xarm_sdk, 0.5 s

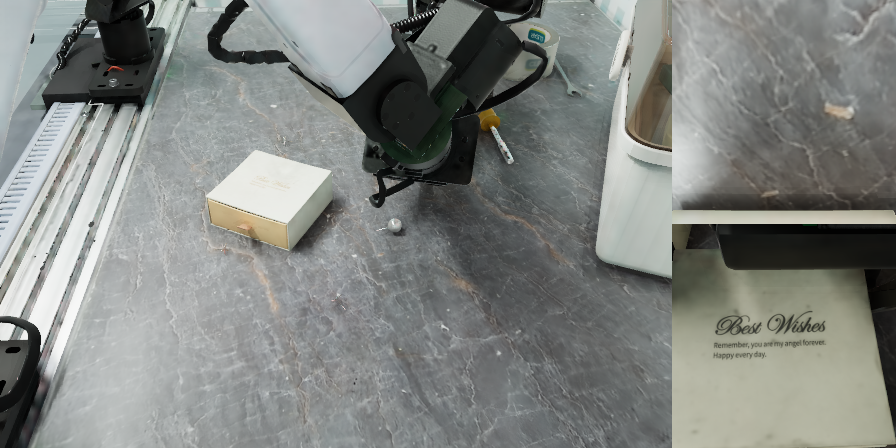R 368 22 28, 22 74 -63, 96 -29 0, 12. L 389 100 24, -2 1 -100, 96 -28 -2, 79. Camera 247 -517 388, 4 77 -64, 100 -6 -1
right.set_servo_cartesian([368.4, 22.3, 28.1, -179.7, -50.8, 73.2])
right.set_gripper_position(107)
left.set_servo_cartesian([388.6, 100.1, 23.9, -178.9, -0.2, 73.6])
left.set_gripper_position(730)

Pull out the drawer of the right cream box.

right.set_servo_cartesian([354.1, -18.4, 28.3, -179.7, -50.7, 73.2])
right.set_gripper_position(94)
left.set_servo_cartesian([387.9, 100.4, 22.8, -178.6, -0.3, 73.4])
left.set_gripper_position(710)
